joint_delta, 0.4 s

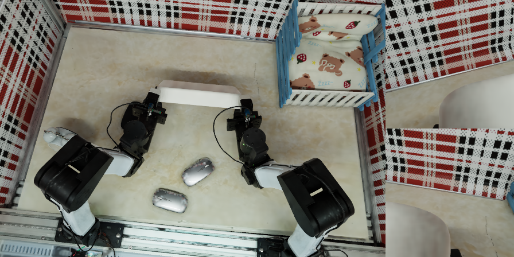R joints 32 110 36 69 22 -4, 433 -115 126, 98 16 -8, 17 -98 9, 2. L joints -27 109 32 77 -18 11, 429 143 141, 99 -15 0, -15 -97 -19, 3. Camera 36 7 919, 34 2 -94, 10 -100 2

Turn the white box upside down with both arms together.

R510545480585528472498 L495544493519491456497
